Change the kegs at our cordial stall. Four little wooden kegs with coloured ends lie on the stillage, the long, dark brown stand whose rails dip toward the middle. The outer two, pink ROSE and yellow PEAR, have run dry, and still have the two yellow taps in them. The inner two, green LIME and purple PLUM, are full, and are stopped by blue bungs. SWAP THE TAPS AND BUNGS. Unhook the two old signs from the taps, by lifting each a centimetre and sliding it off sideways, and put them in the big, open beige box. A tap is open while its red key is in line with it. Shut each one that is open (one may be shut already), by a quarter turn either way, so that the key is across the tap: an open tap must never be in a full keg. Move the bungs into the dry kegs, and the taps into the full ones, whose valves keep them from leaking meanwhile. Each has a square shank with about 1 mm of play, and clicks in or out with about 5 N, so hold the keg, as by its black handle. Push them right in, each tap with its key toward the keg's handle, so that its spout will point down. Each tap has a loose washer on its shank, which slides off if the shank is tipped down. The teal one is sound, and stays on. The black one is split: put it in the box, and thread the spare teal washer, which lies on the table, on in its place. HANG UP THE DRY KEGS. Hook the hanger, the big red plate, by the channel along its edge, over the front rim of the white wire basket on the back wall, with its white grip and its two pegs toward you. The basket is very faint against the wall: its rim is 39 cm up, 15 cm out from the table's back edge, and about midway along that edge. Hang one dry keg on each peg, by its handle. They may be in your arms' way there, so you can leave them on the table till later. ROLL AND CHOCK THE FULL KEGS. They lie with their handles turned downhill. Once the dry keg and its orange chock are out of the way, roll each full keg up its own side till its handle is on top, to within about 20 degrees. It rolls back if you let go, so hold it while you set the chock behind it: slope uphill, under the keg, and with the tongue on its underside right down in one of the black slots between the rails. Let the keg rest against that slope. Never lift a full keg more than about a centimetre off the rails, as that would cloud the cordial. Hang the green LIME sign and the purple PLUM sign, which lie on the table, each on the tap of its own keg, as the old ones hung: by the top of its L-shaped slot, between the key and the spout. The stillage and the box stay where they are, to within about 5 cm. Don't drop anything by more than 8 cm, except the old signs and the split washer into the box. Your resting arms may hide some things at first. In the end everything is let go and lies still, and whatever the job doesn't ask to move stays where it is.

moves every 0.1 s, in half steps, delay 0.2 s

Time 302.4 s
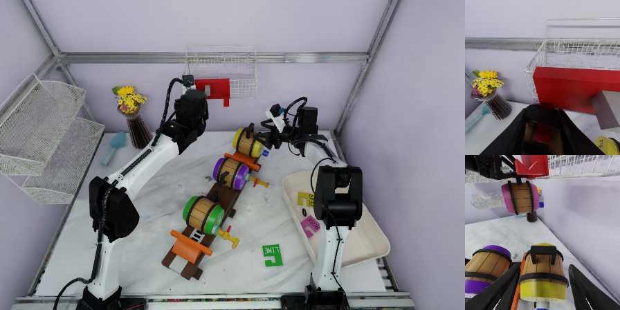C550 R526667417414525545546500589068 L467640427482524595598502518046

L502504499
L501506497
L501504497
L501506497
